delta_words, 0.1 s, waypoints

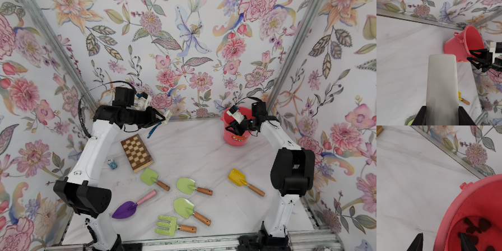R 208 647 583, -61 62 50, 63 1 77, 40. L -142 494 496, 63 61 48, 75 -64 -18, 33. Camera 822, -2 73 68, 100 3 0

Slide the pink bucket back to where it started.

R left 1 up 2 near 1 tipleft 1 L left 1 tipaway 0 close 33
